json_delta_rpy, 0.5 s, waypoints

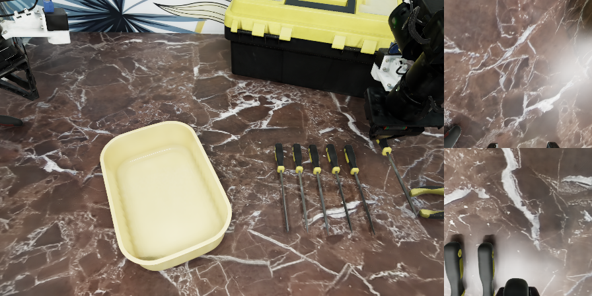R 357 -263 69, 24 0 -97, -1 -100 0, 14. L 393 324 136, 2 -21 -98, -84 -53 10, 35. Camera -9 -10 481, 63 3 -78, 3 -100 -1

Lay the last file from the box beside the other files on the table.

{"right": {"position": {"x": 2.0, "y": 0.1, "z": 2.1}, "rotation": {"roll": 0.2, "pitch": -0.3, "yaw": -0.1}, "grip": 0.00}, "left": {"position": {"x": 11.1, "y": 67.0, "z": -8.3}, "rotation": {"roll": 8.2, "pitch": 2.1, "yaw": -16.9}, "grip": 0.39}}
